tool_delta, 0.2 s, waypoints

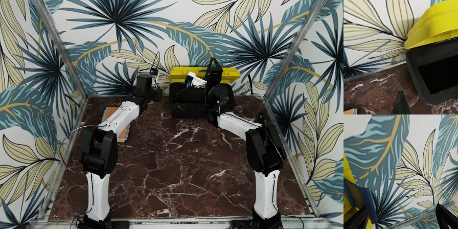R 182 545 709, 4 -31 95, 2 -95 -31, 95. L -66 675 695, 28 49 83, 95 0 -32, 0. Camera 897, 1 78 62, 100 -1 0

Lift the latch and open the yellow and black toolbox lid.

R505489521507501497499 L498500502500499500500
